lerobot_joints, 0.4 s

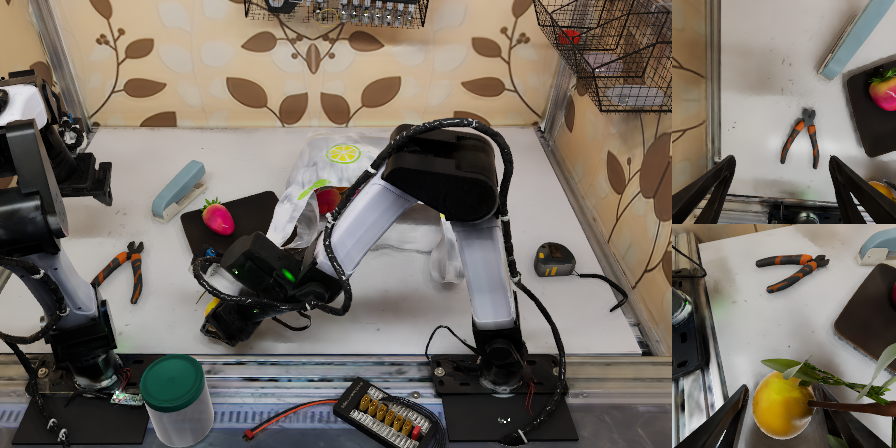R joints 80 108 47 19 12 11, 106 135 30, 32 69 -65, 91 -42 0, 66. L joints 20 72 60 -60 6 16, 252 381 151, 32 2 -95, 7 -100 0, 92. Camera -521 -55 756, 76 0 -65, 0 -100 0
{"right_j1.pos": 80.3, "right_j2.pos": 107.8, "right_j3.pos": 47.2, "right_j4.pos": 18.6, "right_j5.pos": 12.3, "right_j6.pos": 10.7, "right_grip.pos": 72, "left_j1.pos": 20.4, "left_j2.pos": 71.8, "left_j3.pos": 60.1, "left_j4.pos": -60.4, "left_j5.pos": 5.7, "left_j6.pos": 15.6, "left_grip.pos": 100}

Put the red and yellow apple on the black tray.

{"right_j1.pos": 80.0, "right_j2.pos": 109.5, "right_j3.pos": 48.1, "right_j4.pos": 19.9, "right_j5.pos": 12.0, "right_j6.pos": 10.6, "right_grip.pos": 73, "left_j1.pos": 20.4, "left_j2.pos": 71.8, "left_j3.pos": 60.1, "left_j4.pos": -60.4, "left_j5.pos": 5.7, "left_j6.pos": 15.6, "left_grip.pos": 100}
